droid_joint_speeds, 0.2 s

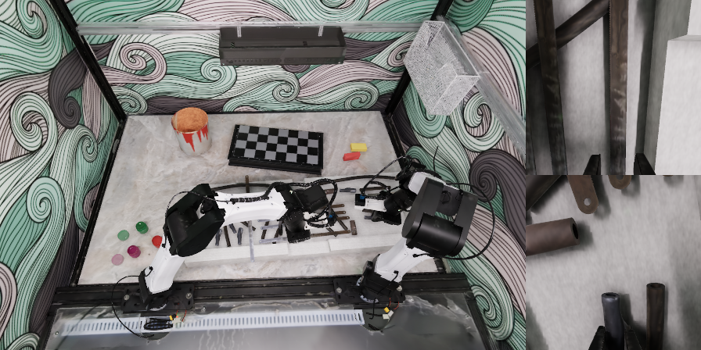R joints -28 93 48 -49 -14 -105, 227 -377 28, 6 24 -97, 98 -22 1, 12. L joints -66 121 90 -44 5 19, 169 -119 46, 2 -26 -97, -100 -7 0, 22. Camera -180 21 918, 55 -3 -83, -4 -100 1

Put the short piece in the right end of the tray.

[0.00, 0.01, 0.01, 0.01, 0.00, 0.00, 1.00, 0.00, 0.00, 0.00, 0.00, 0.00, 0.00, 0.77]
